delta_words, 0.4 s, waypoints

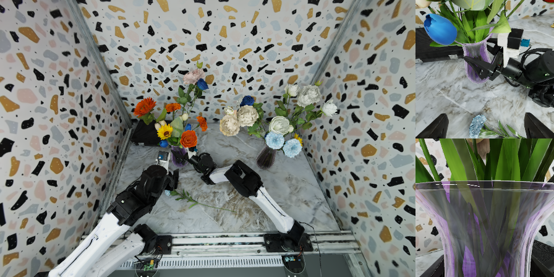R -152 733 559, -79 -33 52, 55 0 83, 75. L -156 627 356, 14 52 84, 98 3 -18, 73. Camera 881, 1 76 64, 100 -1 0

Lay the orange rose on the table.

R right 0 tipaway 0 close 6 L right 22 up 43 away 21 tipaway 21 cw 8 tipleft 7 open 1
